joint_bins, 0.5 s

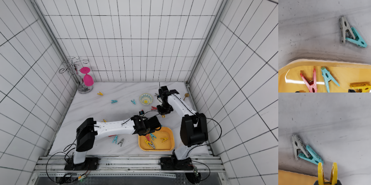R joints 12 96 76 -66 -1 -3, 307 -240 115, 6 2 -100, 25 -97 0, 16. L joints -72 116 94 -48 -17 -81, 195 -124 106, 38 -23 -89, 14 -94 30, 48. Camera -134 -63 887, 64 0 -77, 0 -100 0

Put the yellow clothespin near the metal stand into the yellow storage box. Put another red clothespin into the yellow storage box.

152 90 89 130 136 213 0 152 115 112 128 133 195 136
